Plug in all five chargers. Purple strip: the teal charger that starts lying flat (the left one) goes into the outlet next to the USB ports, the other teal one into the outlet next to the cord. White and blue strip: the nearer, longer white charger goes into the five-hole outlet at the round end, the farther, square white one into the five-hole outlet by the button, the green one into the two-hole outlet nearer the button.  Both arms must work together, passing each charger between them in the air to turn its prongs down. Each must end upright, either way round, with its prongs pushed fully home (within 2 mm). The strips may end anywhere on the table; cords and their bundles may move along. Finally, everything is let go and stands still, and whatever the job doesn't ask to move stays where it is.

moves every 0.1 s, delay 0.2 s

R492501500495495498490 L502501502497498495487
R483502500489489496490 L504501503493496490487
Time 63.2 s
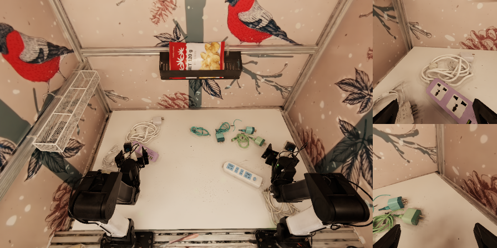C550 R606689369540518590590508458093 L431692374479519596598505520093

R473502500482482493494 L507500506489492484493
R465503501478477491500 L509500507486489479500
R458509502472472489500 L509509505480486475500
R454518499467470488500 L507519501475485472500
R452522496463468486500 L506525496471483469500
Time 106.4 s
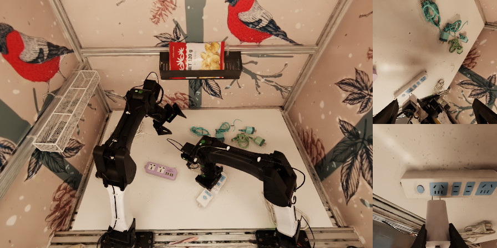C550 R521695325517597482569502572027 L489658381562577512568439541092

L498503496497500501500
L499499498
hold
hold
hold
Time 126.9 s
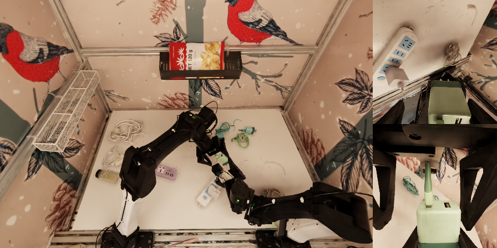C550 R535675347490508599579440513041 L532673344558577474581443513078

L502490504504499497500
L501489504504499497500
L500488503504499497500
L500489503503499498500
L499489502503499498500
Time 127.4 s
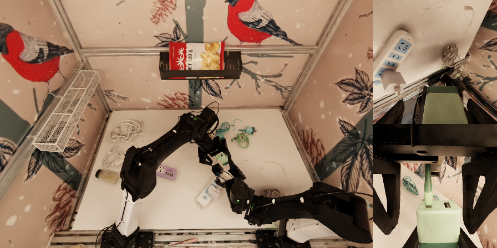C550 R535675347490508599579440513041 L533673344560576476580441512078

L499490501
L499493501
L499497501
L499501501
L499504501
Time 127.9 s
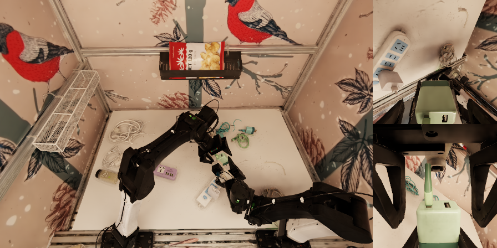C550 R535675347490508599579440513041 L534670344562575478578438511078

L499504501
L499504501499500501460
L499504501499500501460
L499504501499500501460
L501503500500501501460
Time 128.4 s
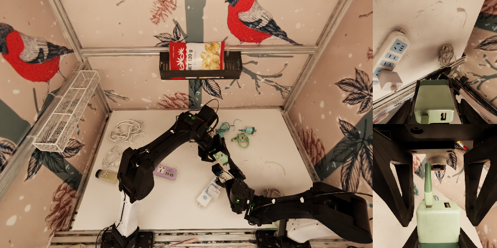C550 R535675347490508599579440513041 L533670344562575478578439511051

L501503500500501501460
L500503500500501501461
R500501500500500500518 L500503501
R500501500500500500518 L500503501
R500501500500500500516 L500503500
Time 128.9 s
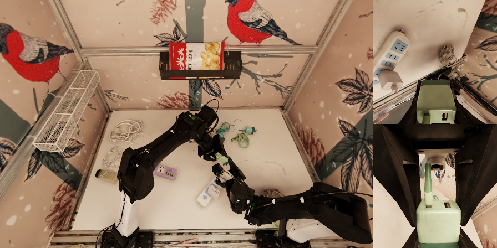C550 R535675347490508599579440513041 L533670344562575478578439511041

hold
hold
L501498501
R502500485 L501498501
R504499469
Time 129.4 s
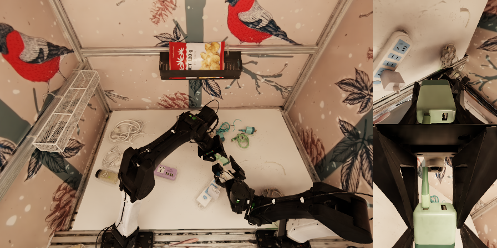C550 R535675347490508599579440513057 L533671345561576478579440511041

R517499459499504504500
R533499459498510507500
R557506483496521514536
R573512504494529518536
R583519519492533520519
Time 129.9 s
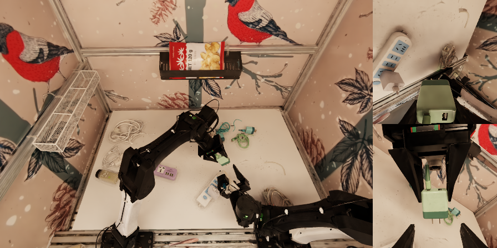C550 R539672334488507599586451514074 L533670345561576478579439510041

R586521522491533522500
R583522520491531523500 L499504496504505504490
R578522519490528525500 L497509493508511509490
R571521518490525526500 L494516487515520517490
R565517519491523527500 L491522481521528523490
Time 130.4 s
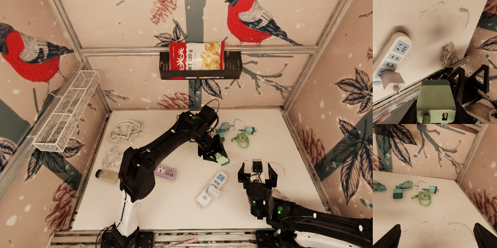C550 R573676343530517594595482473092 L533671345559578478580441507041

R559514520492520529500 L487527477525533528490
R556512522493519530500 L481529477527535532490
R535507525490516533500 L478529481528535533490
R513503528488514537500 L477527485529535533490
R482495529486510541500 L478533492523528529490
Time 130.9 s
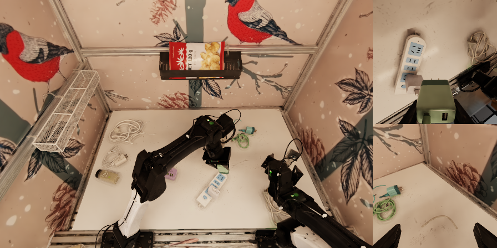C550 R602680349553536577580509440092 L533678337531594484587465464041

R467494524484511542500 L480539498518522525490
R460494516481512543500 L482544503511513519490
R458498511477513544500 L487545506506507514490
R455500507474513545500 L493529508504503508490
R454499506473513545500 L496515508504501504490
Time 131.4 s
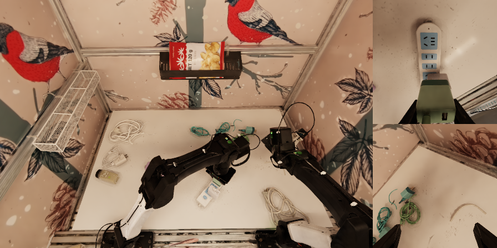C550 R594672367534570562556538426092 L527693331499600500574501433041

R453497505472513546500 L497505506504500502490
R454495504471513546500 L495502504503500502490
R453493503471513545500 L494502502502500502490
R452492502472512545500 L493502502
R455492499473510541500 L495501501
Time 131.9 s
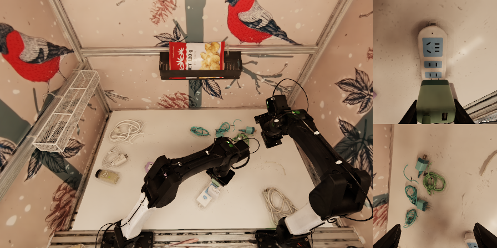C550 R577666380494590542520543412092 L528697332498600502573503432041

R459492498475509538500 L497498501
R466492497478508532500 L499496501
R471493496480507527500 L499497500
R481496492485504518500 L500496500
R489499490489502511500 L500496500
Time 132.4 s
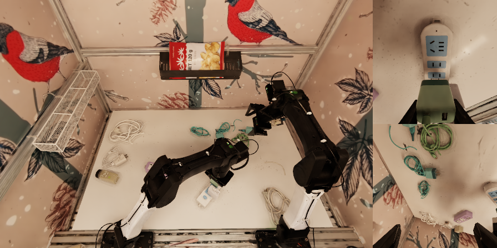C550 R565662386460587528495529404092 L526698333495600503573506432041

R496501489491501506500 L500495500
R499502491493500503500 L500496500
R501503492494500501500 L501496500
R501503493494500501500 L500497500
R501503495495500500500 L500498500
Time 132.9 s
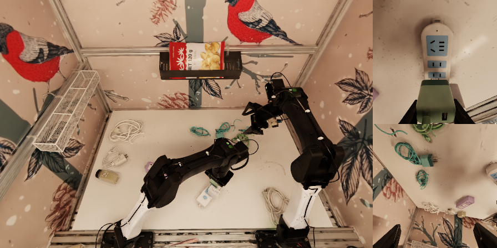C550 R561660386450583524489521403092 L526698333496600503573506432041

R501503496496500500500 L500499499
R500502497
hold
hold
hold
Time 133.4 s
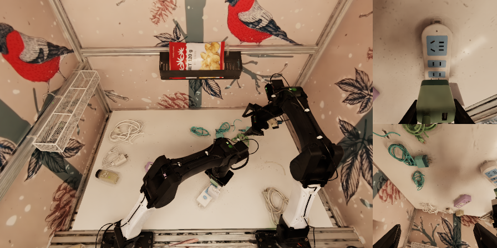C550 R561661384450584520489516402092 L526697333496600504573505432041

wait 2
L499502499500500498490
L498503498499500497490
L499504498499500495490
L502504499499500493490
L503505501499500494490
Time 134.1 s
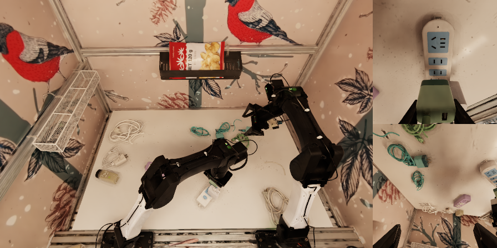C550 R561661384450584520489516402092 L525697332496600504573505432041

L504506501499500495490
L505507501499501497490
L505507500
L504505501
L504504500
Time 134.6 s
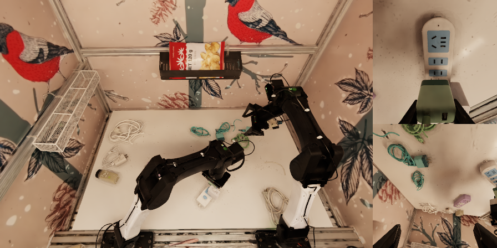C550 R561661384450584520489516402092 L524699332500600504573503432041

L503504500
L503504500
L503504500
L502504500
L501504500
L500504500
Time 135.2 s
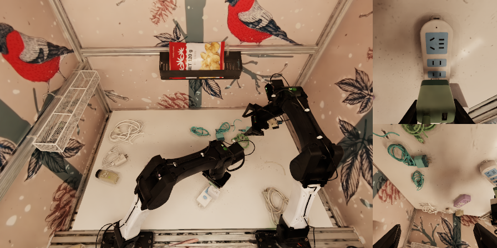C550 R561661384450584520489516402092 L525699332501600503573501432041

L500504500
L499504500
L499503500
L499503500
L499503499
L500503499
L500503499
L500502500
L500502500
L500502500
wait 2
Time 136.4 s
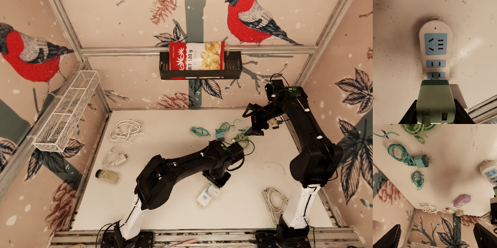C550 R561661384450584520489516402093 L525699332502600503573501432041

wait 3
L502501500
L503503500
L503503500
L503502500
L502501500
L502499500
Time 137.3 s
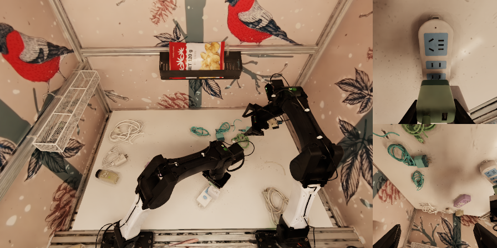C550 R561661384450584520489516402093 L525701332501600502573501432041

L502499500
hold
hold
hold
L502500500
L502501500
L502501500
L502501500
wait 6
L502499499
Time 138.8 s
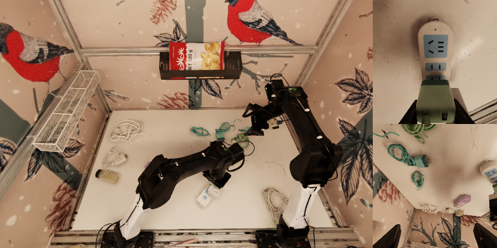C550 R561661384450584520489516402093 L526701332501600503573501432041

L502499499
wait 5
L499501499
L498501499
L498501499
L497501499
L497501499
L497501499
L497501499
L497501499
L497500499
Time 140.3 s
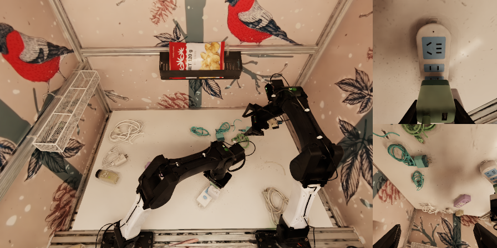C550 R561661384450584520489516402093 L526701332502600503573501432041

hold
L500498500
L500497500
L500497500
L500497501
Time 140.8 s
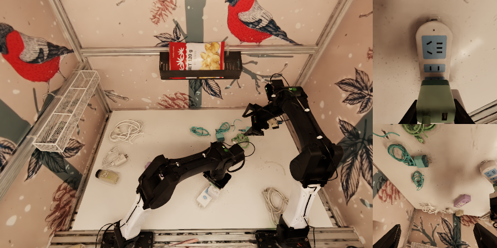C550 R561661384450584520489516402093 L526702332501600503573501432041

L500497501
L500497501
L500497501
L500497501
L500497501
L500497501
L500497501
L500497500
L500498500
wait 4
L499502500
L499504500
L499505500
L499506500
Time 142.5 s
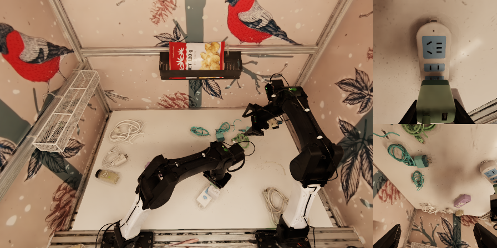C550 R561661384450584520489516402093 L526701332502600503573501432041

L500504500
L500503500
hold
hold
hold
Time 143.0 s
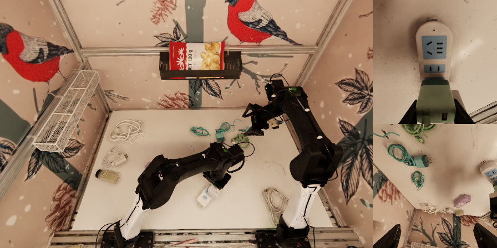C550 R561661384450584520489516402093 L526703332502600503573501432041

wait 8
L499503500
L499504500
L500506500
L501505500
L501506500
L500507500
L499508500
L499509499
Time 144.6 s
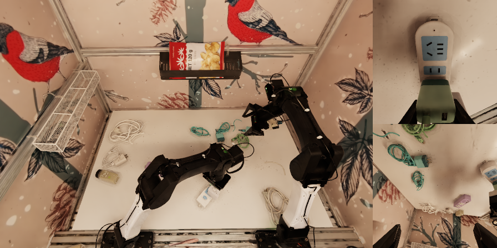C550 R561661384450584520489516402093 L526704332502600503573501432041

L499511499
L499512499
L499513499
L499514499
L500512500
